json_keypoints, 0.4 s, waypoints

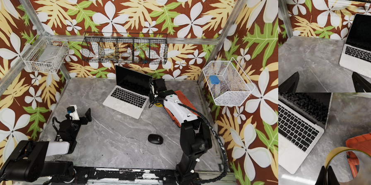R 443 -166 145, 54 12 -84, 20 -98 -1, 6. L 345 298 130, 99 0 -16, 2 -99 11, 94. Camera -88 -75 888, 61 1 -79, 3 -100 0
{"right": {"points": [378.2, -179.7, 245.0, 440.0, -152.9, 144.8, 445.3, -178.3, 144.7]}, "left": {"points": [226.3, 298.1, 149.6, 345.9, 241.6, 136.6, 343.6, 355.2, 124.4]}}

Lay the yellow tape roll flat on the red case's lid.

{"right": {"points": [429.7, -267.8, 255.8, 488.8, -258.6, 151.3, 488.6, -278.6, 151.4]}, "left": {"points": [226.3, 298.1, 149.6, 345.9, 241.6, 136.7, 343.7, 355.2, 124.5]}}
